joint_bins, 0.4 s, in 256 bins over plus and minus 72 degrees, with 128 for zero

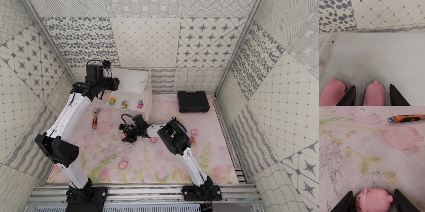R joints 44 136 87 7 -37 -30, 341 162 18, 1 84 -54, 100 -1 1, 62. L joints -16 105 117 -43 -4 -2, 507 181 363, 83 -17 -53, -19 -98 1, 52. Camera -119 -69 903, 63 -1 -77, -1 -100 1

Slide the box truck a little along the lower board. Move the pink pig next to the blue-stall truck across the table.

125 114 121 116 124 124 173 128 125 126 127 128 128 143
